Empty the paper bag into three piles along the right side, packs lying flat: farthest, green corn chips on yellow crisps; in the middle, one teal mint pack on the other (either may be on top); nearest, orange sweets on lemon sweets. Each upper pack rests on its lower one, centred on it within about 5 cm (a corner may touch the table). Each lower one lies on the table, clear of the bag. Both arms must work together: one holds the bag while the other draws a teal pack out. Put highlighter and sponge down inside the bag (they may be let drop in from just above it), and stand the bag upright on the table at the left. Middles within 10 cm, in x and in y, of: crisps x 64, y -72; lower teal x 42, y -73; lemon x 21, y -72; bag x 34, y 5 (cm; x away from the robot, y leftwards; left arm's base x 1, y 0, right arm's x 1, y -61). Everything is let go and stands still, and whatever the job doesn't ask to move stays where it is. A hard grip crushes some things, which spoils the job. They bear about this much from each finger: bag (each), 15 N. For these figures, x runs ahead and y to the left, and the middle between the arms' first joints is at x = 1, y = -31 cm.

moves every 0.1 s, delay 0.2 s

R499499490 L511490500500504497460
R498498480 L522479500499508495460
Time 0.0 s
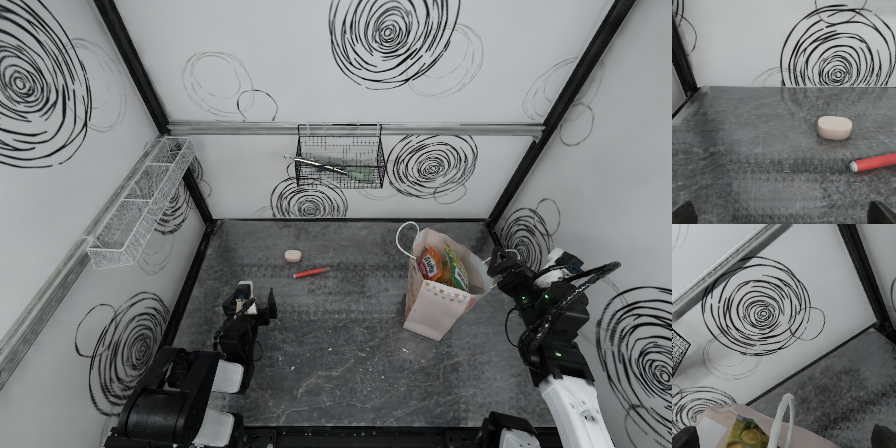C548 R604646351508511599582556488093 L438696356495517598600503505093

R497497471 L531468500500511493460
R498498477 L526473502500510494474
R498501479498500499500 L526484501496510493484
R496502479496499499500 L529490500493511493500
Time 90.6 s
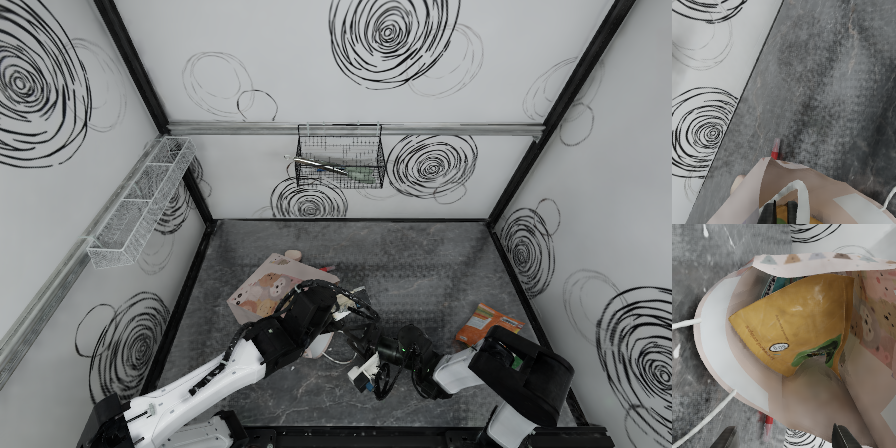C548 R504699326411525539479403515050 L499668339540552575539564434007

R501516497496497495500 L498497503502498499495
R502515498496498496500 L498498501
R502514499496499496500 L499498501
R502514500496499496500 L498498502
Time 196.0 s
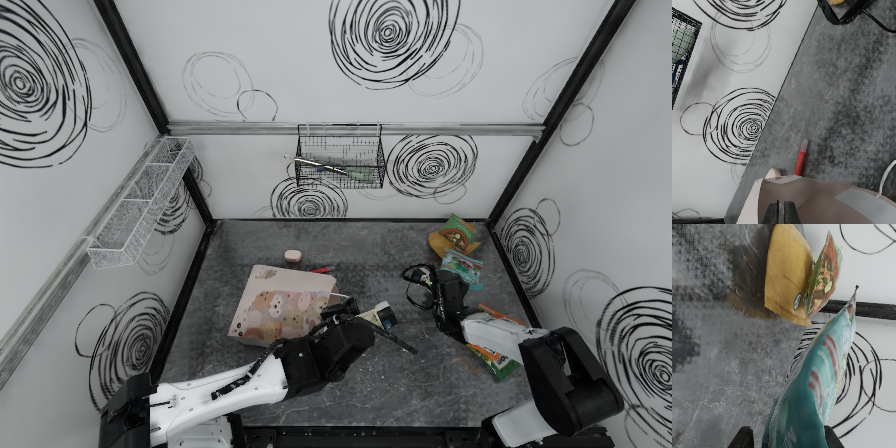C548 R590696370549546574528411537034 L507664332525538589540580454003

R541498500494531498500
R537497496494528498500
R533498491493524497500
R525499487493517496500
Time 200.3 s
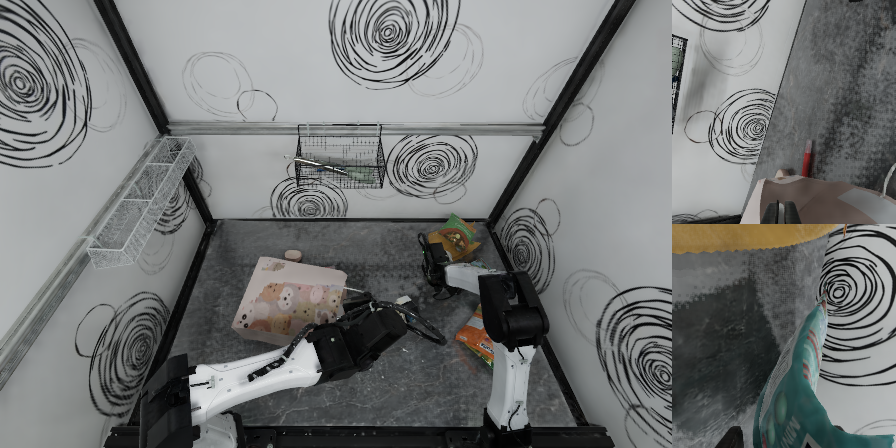C548 R613712380581550529547414519053 L518663335517544588527584453004

R490511491 L531514493502501521500
R484511489 L531516493502501521500
R477512485 L530517494501500519500
R475512483497500501500 L525517495501500517500
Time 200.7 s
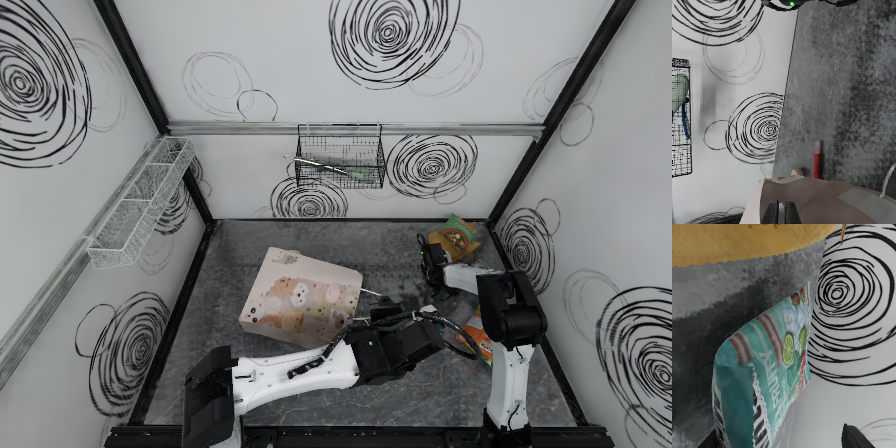C548 R612712380582549530546413516060 L529663333510542590512590457004

R477511483497501501500 L521516496500500515500
R481510484497501501500 L512514498499500510500
R485510486497501500500 L506512500498500507500
R488511486496501500500 L502511501498500505500
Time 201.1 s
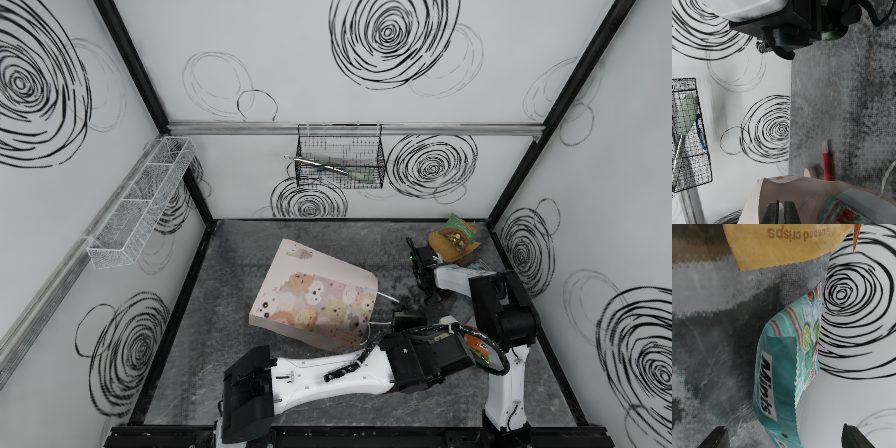C548 R605712378581549532546413516060 L538665330505540592499592460004

R490511487496501500500 L502511501498501505500
R490511488496501500500 L502511501498501505500
R490512488495501500500 L502511501498501505500
R489512488495501500500 L502511501498501504500
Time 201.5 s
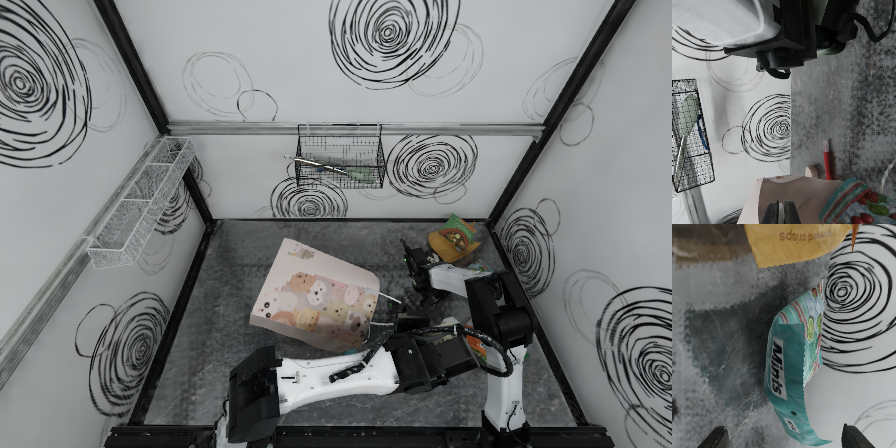C548 R601712377581549532547413515060 L538665330504540592499592460004

R492513488495501499500 L502511501498501504500
R495514489495500499500 L500510501498501503500
R498514489495500499500 L500510501498501503500
R499513490495500499500 L500510501498501503500
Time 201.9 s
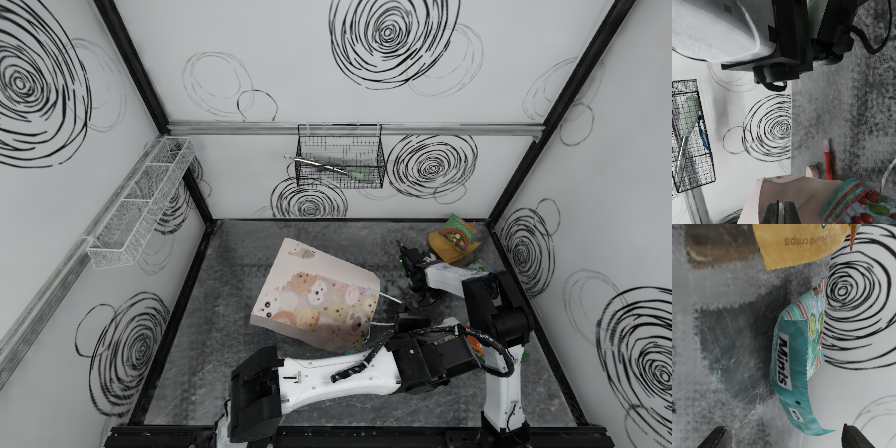C548 R599711376581549532547413514060 L539665330504539592498592461004

R499514490495500499500 L500510501498501503500
R499514490495500499500 L500510501498501503500
R499513491495500499500 L500510501498501503500
R500510492495500499500 L500510501498501503500
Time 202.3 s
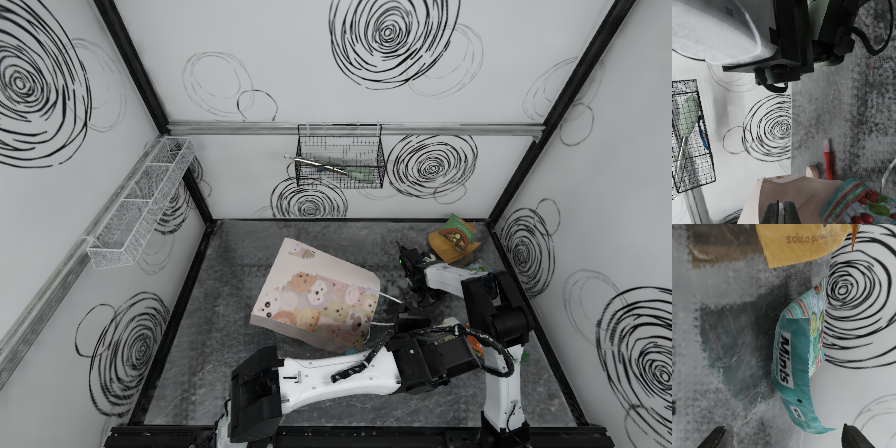C548 R598712376581549531547413514060 L539665330504540592498592461004

R500506494497500500500 L500510501498501503500
R501503497 L500510501498501503500
R500501498 L500510501498500503500
L500509501498501503500
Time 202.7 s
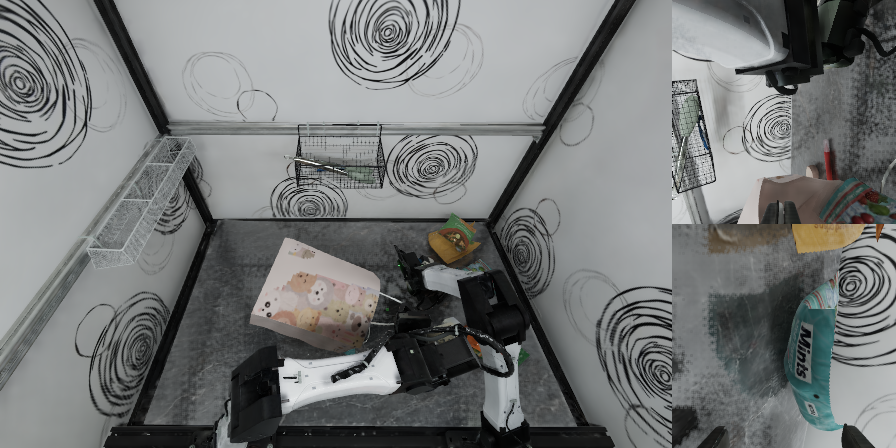C548 R598715374582550529546413517060 L539665330504539592498592461004

L500510501498501503500
L500509501498500503500
L500509501498500503500
L488506503497500497500
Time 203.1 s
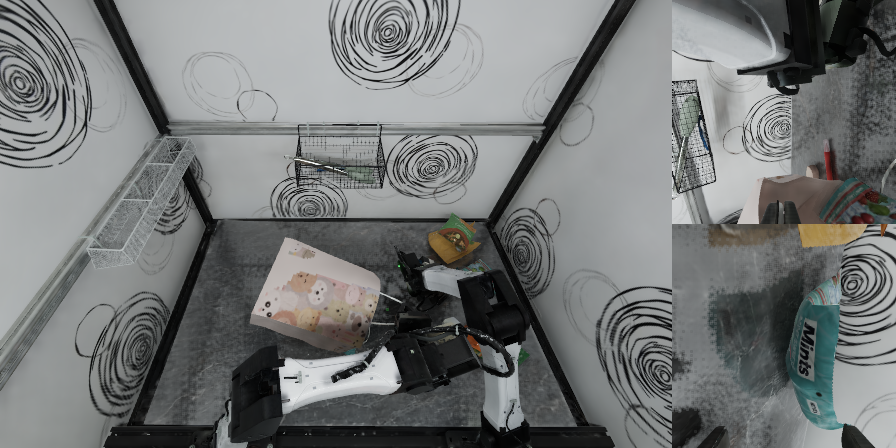C548 R598715374582550529546413518060 L539665330504540592498592461004

L476503506497500491500
L465500508496500486500
L462498511495500484500
R493489499500498501495 L464499513494501483500
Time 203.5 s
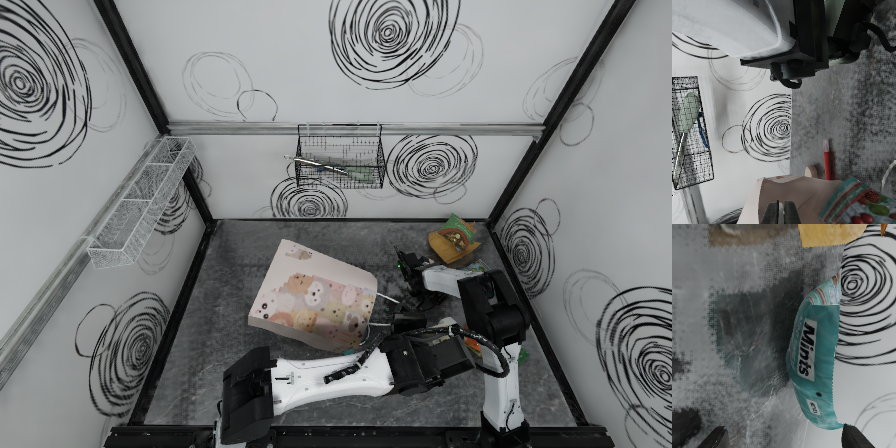C548 R598715374582550529546413518060 L534664330506539592504592461004

R487478497500497501495 L466500511495502483500
R479477497500490502494 L467501510495502482500
R473477498501485504500 L467502510495502482500
R472481499501481504500 L468503509495502482500
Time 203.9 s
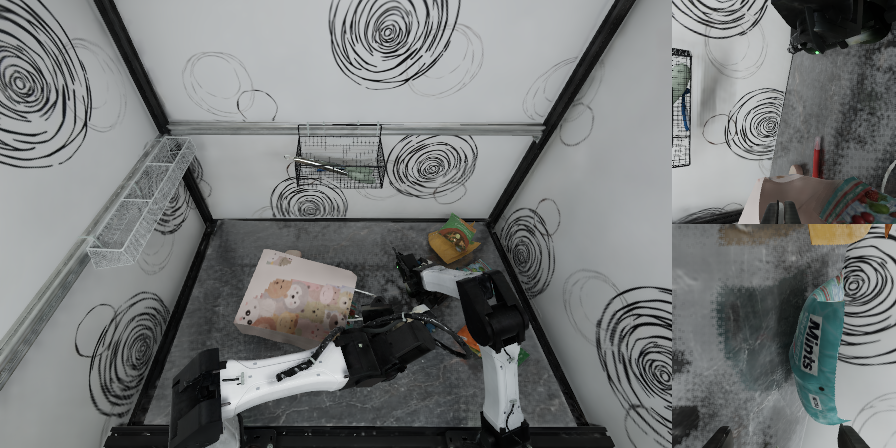C548 R596714373581550530546414521055 L522663333512541590519588457004

R471486503502479505500 L469503508496503481500
R471489505502478505500 L481502504497503487500
R470489506503477505500 L493501501499503492500
R469487507504476505500 L502500499500503496500
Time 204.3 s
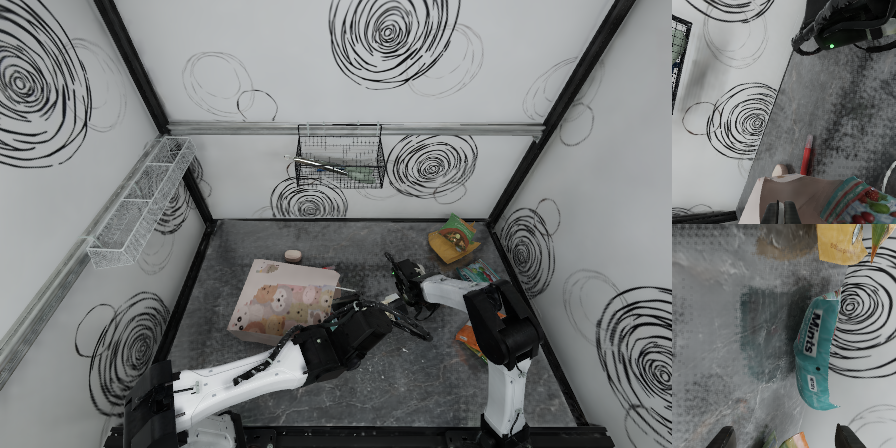C548 R588711369573553542544416531053 L510664337519543588535581453004

R469486508505476505500 L503500498500502497500
R469485508505476505500 L503500498500502498500
R469484508506476505500 L503500498500502498500
R468484507506475505500 L503500498500502498500
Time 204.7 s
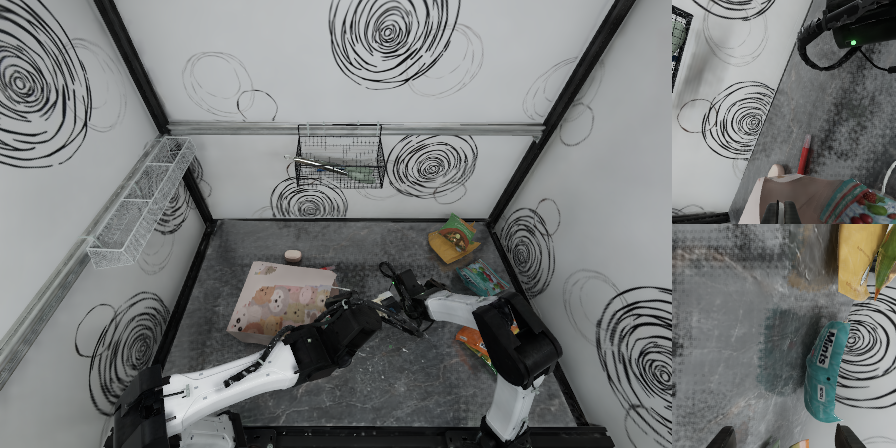C548 R581711366561557556538418542053 L508664337520543588537580452004

R468483506506475505500 L503500498500502498500
R468482506507475505500 L503500498500502498500
R468481506507475505500 L503500498500502498500
R468481505507474504500 L503500498500502498500
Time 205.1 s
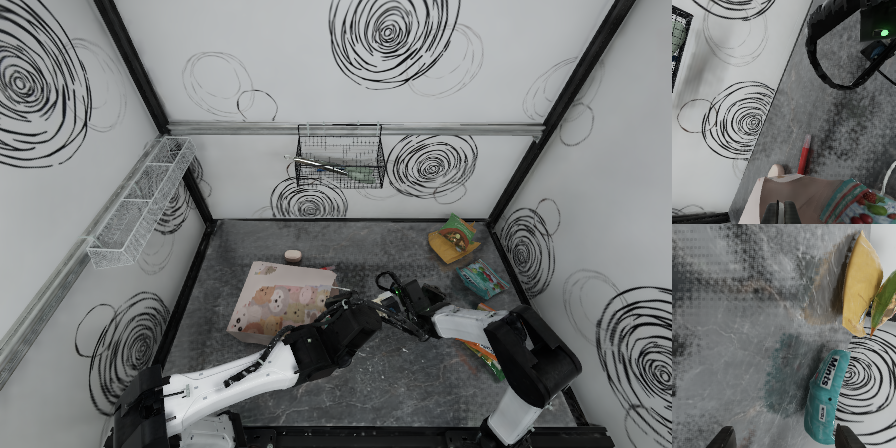C548 R574711364545559567530419551053 L508664337520543588537580452004

R468481505508474504500 L503500498500502498500
R467480504508474504500 L503500498500502498500
R467480503509474505500 L503500498500502498500
R466478503509474505500 L503500498500502498500
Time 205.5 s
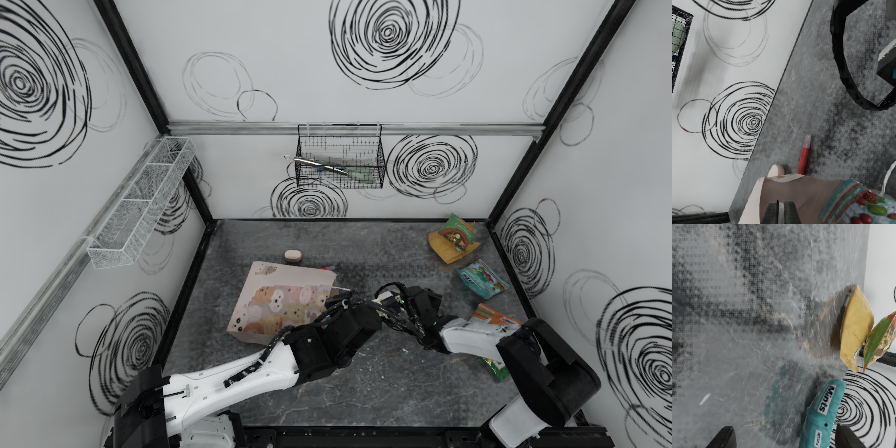C548 R568710361528560575520420556053 L508664337520543588537580452004

R466478502509474505500 L503500498500502498500
R466477501509474505500 L503500498500502498500
R466478499510473506500 L503500498500502498500
R466478497510473506500 L503500498500502498500
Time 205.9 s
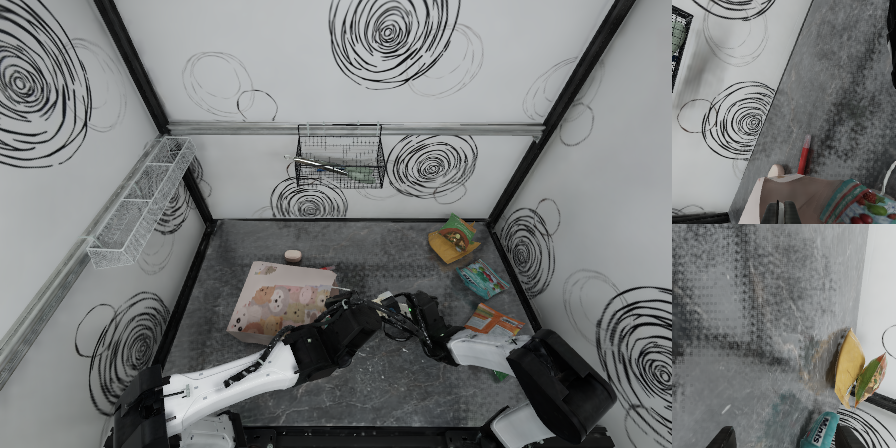C548 R561710358509559580509419559053 L508664337520543588537580452004

R466478497510473505500 L503500498500502498500
R467477497511474505500 L503500498500502498500
R467476497512474505500 L503500498500502498500
R468477494512474505500 L503500498500502498500
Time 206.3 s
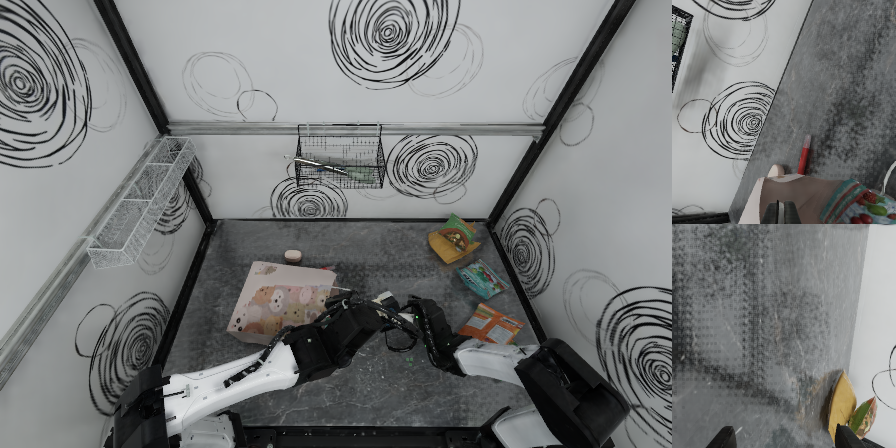C548 R554709355489558581498419558053 L508664337520543588537580452004

R467476493512474505500 L503500498500502498500
R468475492513474506500 L503500498500502498500
R468475492514474506500 L503500498500502498500
R470476491514474505500 L503500498500502498500
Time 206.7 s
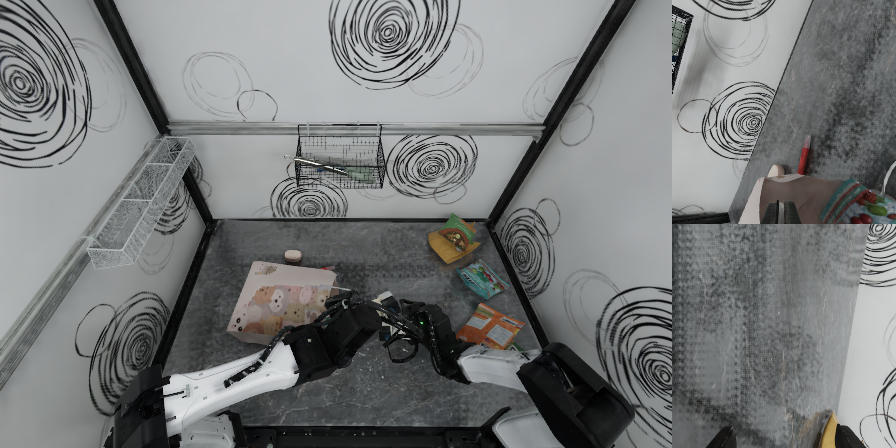C548 R547709350470556577486417554053 L508664337520543588537580452004

R471475490515474505500 L503500498500502498500
R472476489515474505500 L503500498500502498500
R472478487515474505500 L503500498500502498500
R473480486514474505500 L503500498500502498500
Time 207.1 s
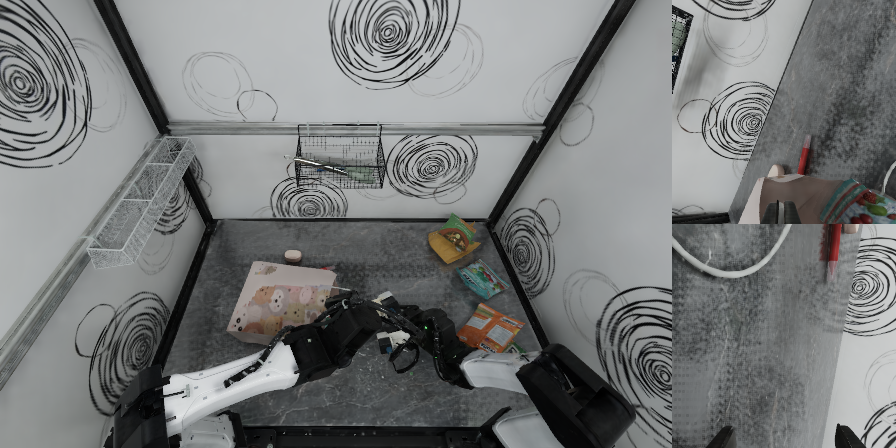C548 R540708345451551571477414546053 L508664337520543588537580452004

R474483484514474505500 L503500498500502498500
R476484482514474505500 L503500498500502498500
R477484481514474505500 L503500498500502498500
R478483480515474506500 L503500498500502498500
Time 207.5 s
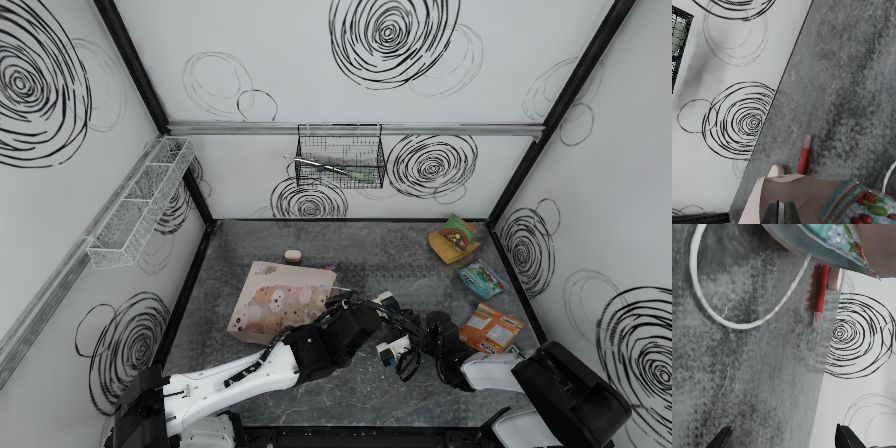C548 R533707340435545561471411534053 L508664337520543588537580452004

R479483479515475506500 L503500498500502498500
R485485485513481505500 L503500498500502498500
R487485486513482505500 L503500498499502498500
R488485487512483506500 L503500498500502498500
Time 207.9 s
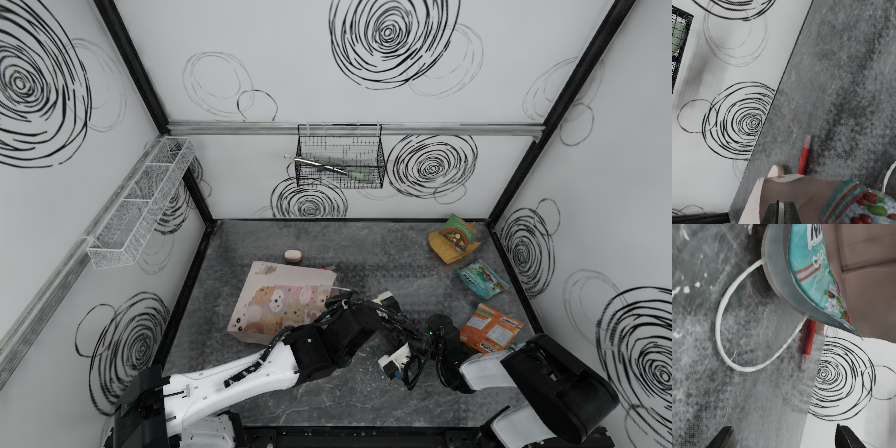C548 R528707333422539548468408522053 L508664337520543588537580452004

R489488486511484505500 L503500498500502498500
R492488490510487505500 L503500498500502498500
R493487491510489505500 L503500498499502498500
R494488492510489505500 L503500498499502498500
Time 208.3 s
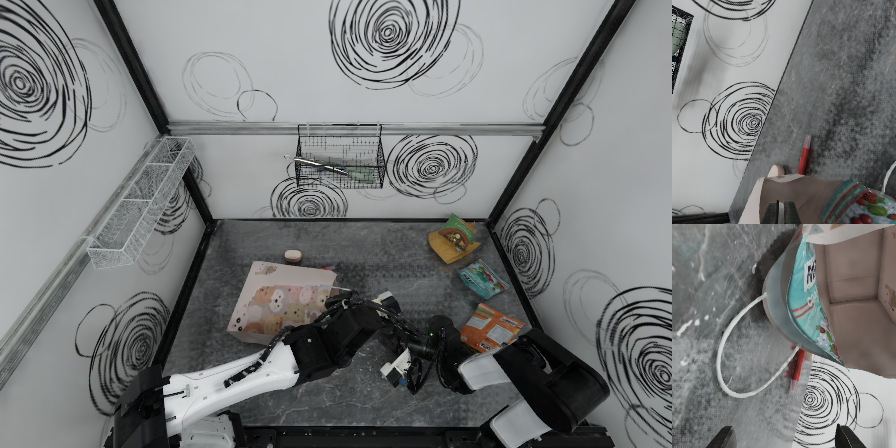C548 R526706329415535539468406514053 L508664337520543588537580452004

R494489491509489504500 L503500498500502498500
R494490491509489504500 L503500498500502498500
R494490491509489504500 L503500498500502498500
R495491493508491504500 L503500498500502498500
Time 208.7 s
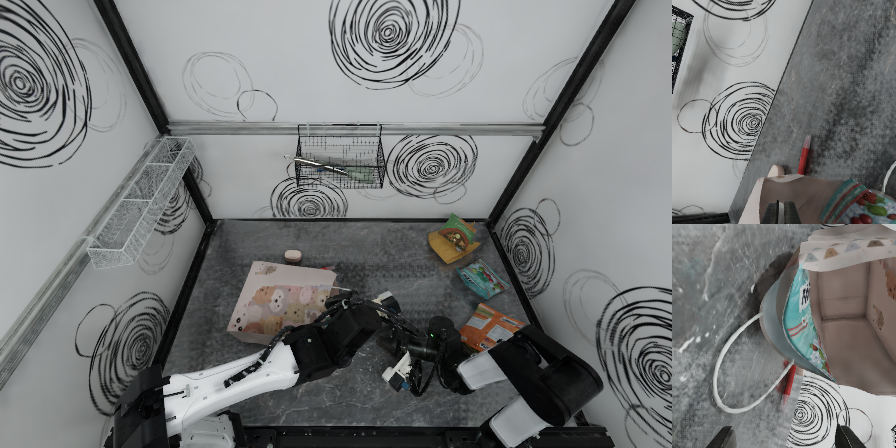C548 R524705326411532532469405507053 L508664337520543588537580452004

R496491495508493503500 L503500498499502498500
R498491498507495503500 L503500498499502498500
R498491499506496503500 L503500498500502498500
R499492500506497503500 L503500498500502498500
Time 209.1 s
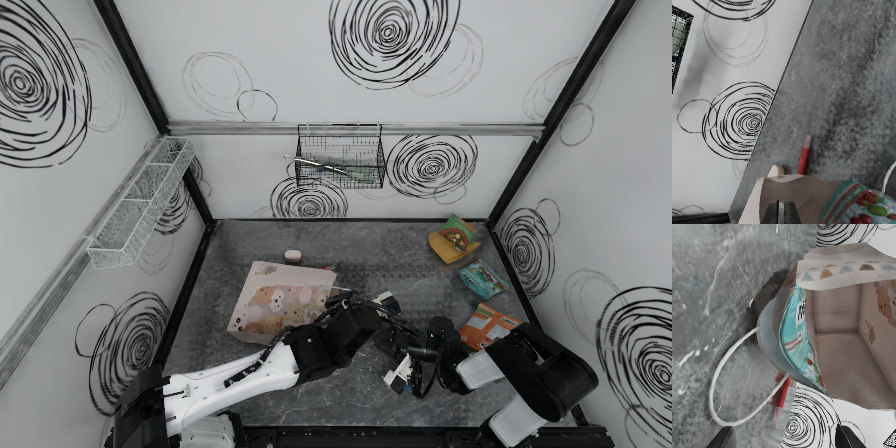C548 R524705324409530529470405504053 L508664337520543588537580452004

R499492500506497503500 L503500498499502498500
R499493500505498502500 L503500498499502498500
R499495500503498501500 L503500498500502498500
R500497500 L502500498500502498500
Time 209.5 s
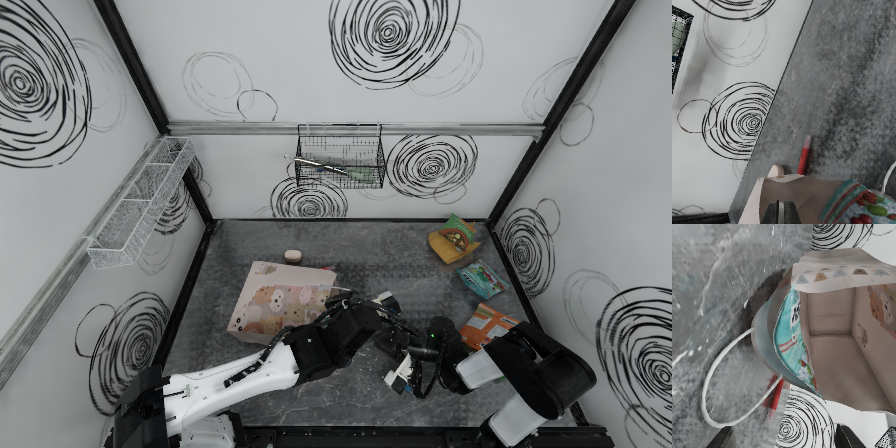C548 R523704324408528528471404500053 L508664337520543588537580452004

R500498501 L503500498499502498500
R500498501 L503500498499502498500
R499498501 L502500498499502498500
R499498501 L502500498
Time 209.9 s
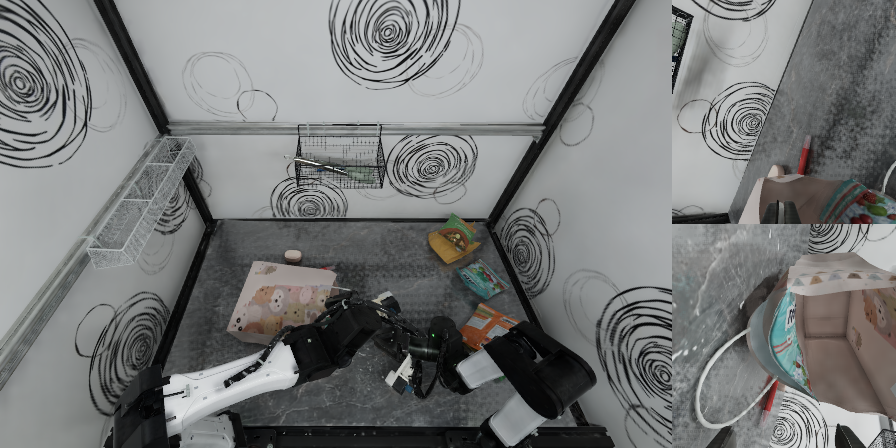C548 R523704324407527527472404498053 L508664337520543588537580452004

R499498501 L503500498
R500499501 L503500498
L503500498
L502500498
L502500498
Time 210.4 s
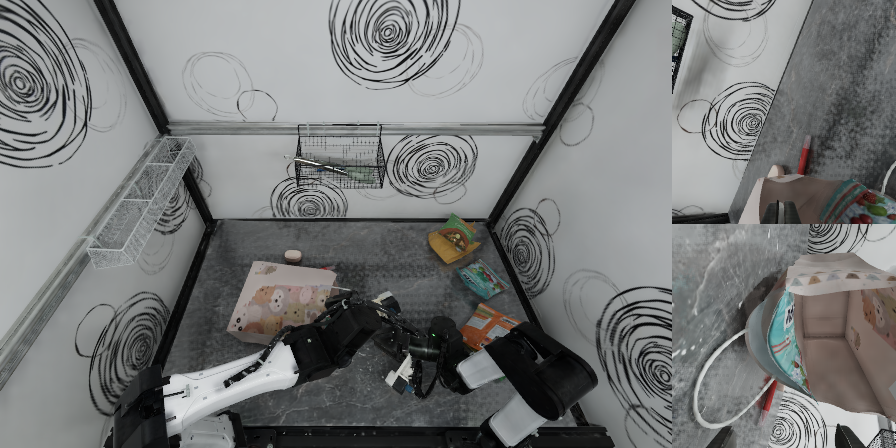C548 R523703324407527527472404498053 L508664337521543588537580452004

L503500498
L502500498
R488506507504499500500 L503500498
R476512512507498500500 L503500498
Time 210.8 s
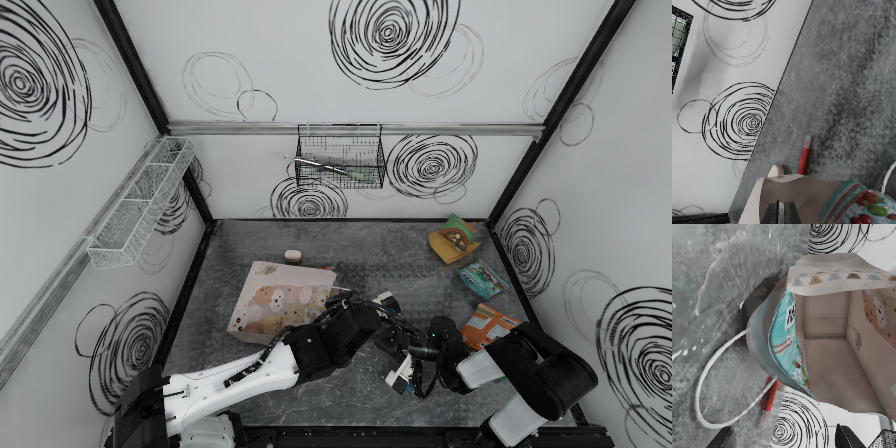C548 R523703324407527527472404498053 L508664337521543588537580452004

R467519517509497499500 L503500498
R465520518511497499500 L502500498
R467512517511499500500 L503500498
R469508514510500501500 L503500498
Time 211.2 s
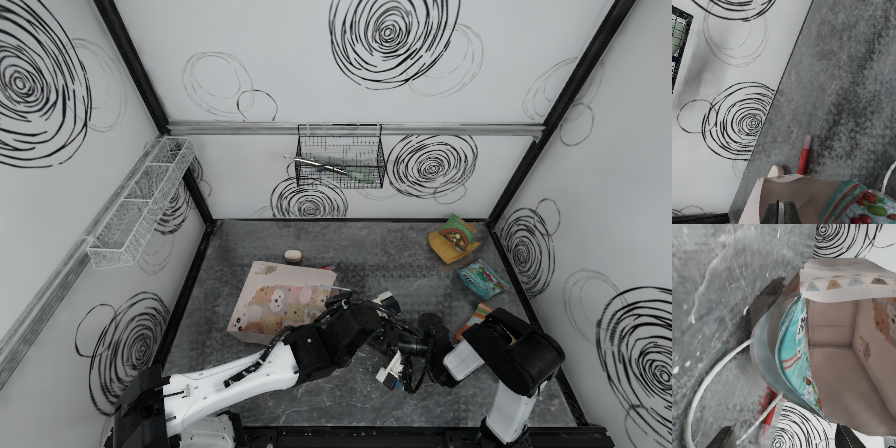C548 R516708327407527524471405494053 L508664337521543588537580452004

R480505508506501501500 L502500498
R483505506504502500500 L502500498
R485506505502503500500 L503500498
R483507505 L503500498
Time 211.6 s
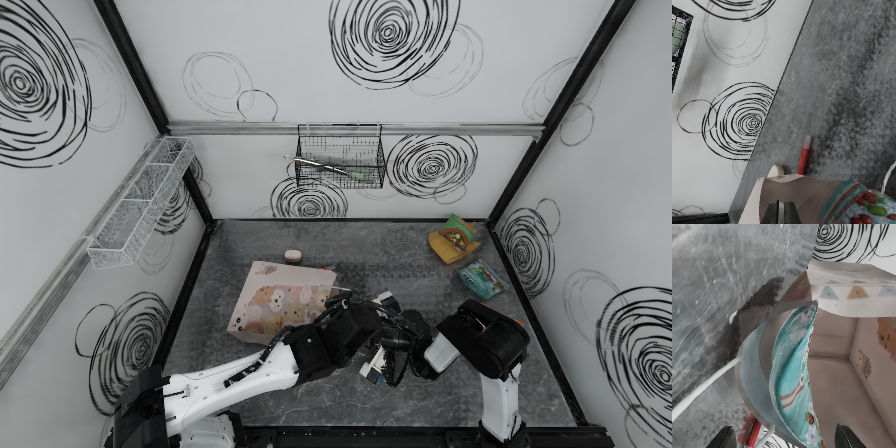C548 R506710331406525524472405485053 L508664337521543588537580452004

R489509503 L502500498
R492509503 L502500498
R493509503 L502500498
R490509502 L503500498
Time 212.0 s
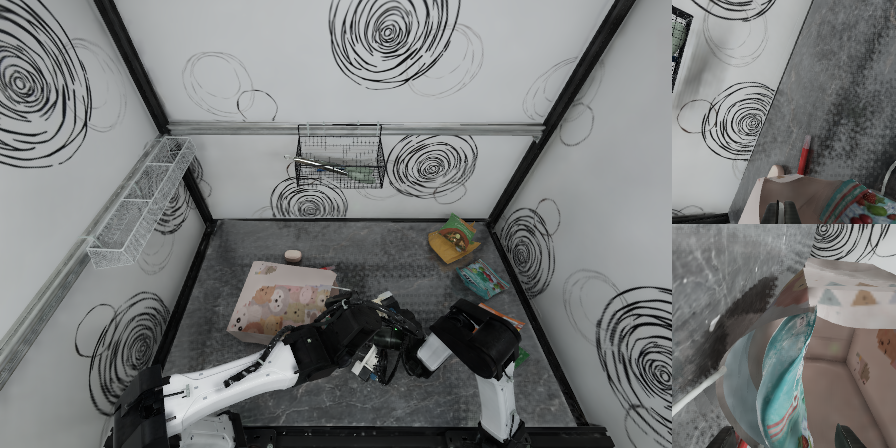C548 R502710332406524525472406483053 L508664337521543588537580452004

R490509501498501499500 L503500498
R492511501497501498500 L503500498
R495512501496502498500 L502500498
R498513500496502498495 L502500498
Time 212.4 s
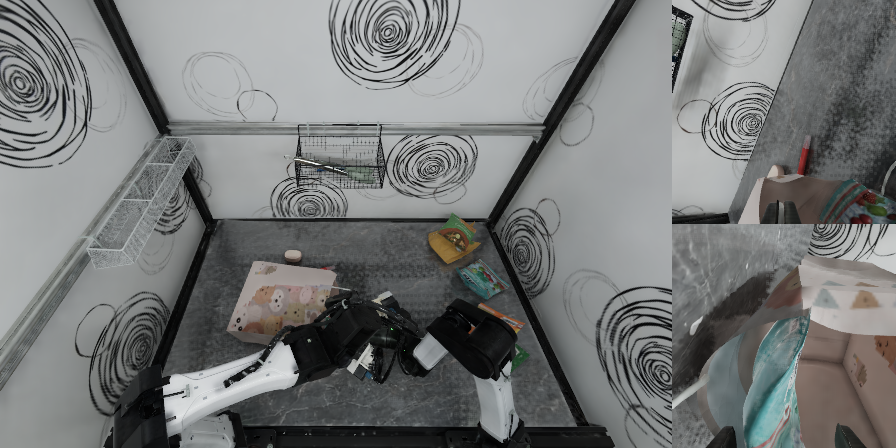C548 R499709333406522525473406481053 L508664337521543588537580452004

R499514499496502498495 L502500498
R500514499496501498494 L502500498
R499514499496501498494 L502500498
R499513499496501498494 L502500498
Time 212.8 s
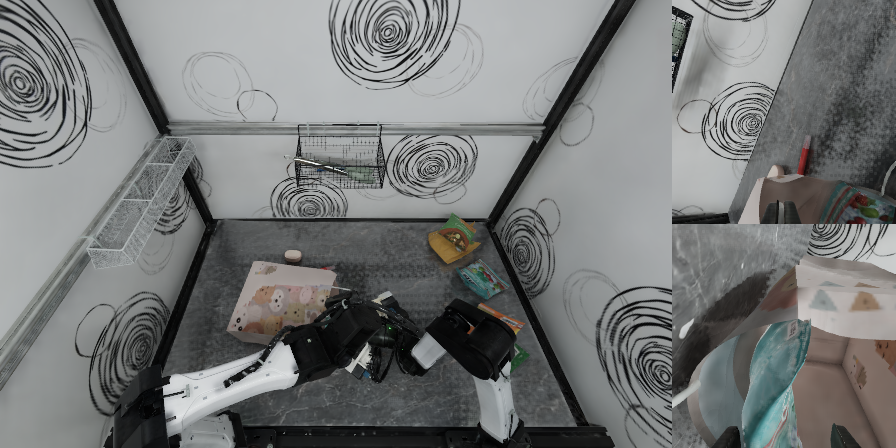C548 R498709334406522525473406481048 L508664337521543588537580452004

R499511499497501498494 L503500498
R499507499498501499494 L503500498
R499507499498501499494 L502500498
R499507499498501499494 L502500498
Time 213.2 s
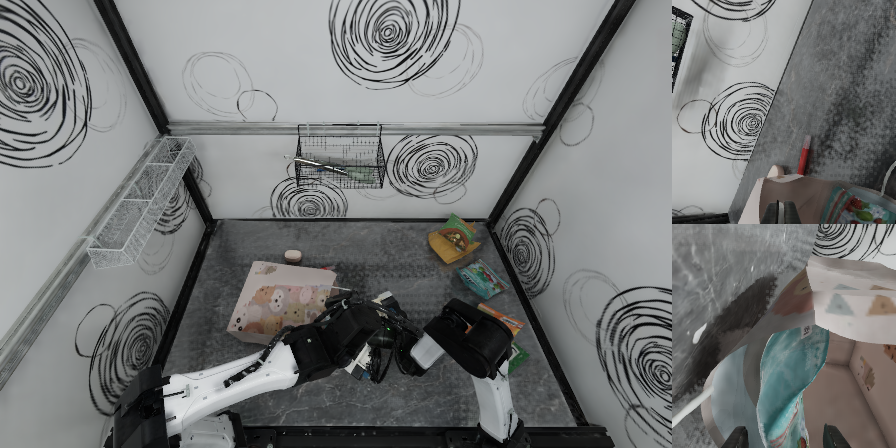C548 R498710334406524525471406483039 L508664337521543588537580452004

R499507499498501499494 L502500498
R499506500498501499494 L502500498
R500503500499501500494 L502500498
R500501501500500500494 L502500498
